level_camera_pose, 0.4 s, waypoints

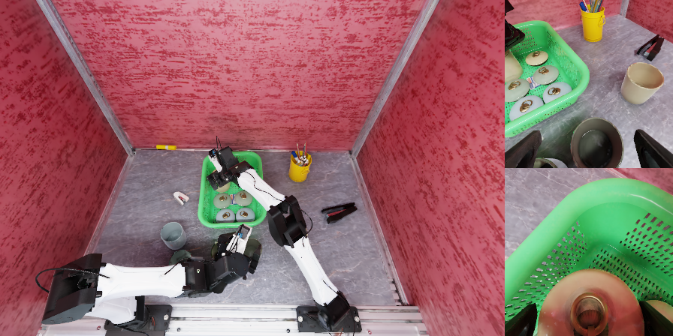R -133 837 621, -41 77 48, 77 1 64, 88. L -13 762 296, 43 47 77, 87 1 -49, 88. Camera 923, 1 78 62, 100 -1 0
R467709405459577548577501564088 L497691324543547577587501451088

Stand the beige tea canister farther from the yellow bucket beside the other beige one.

R467711405460578548578500563089 L497691324543546577587501451089
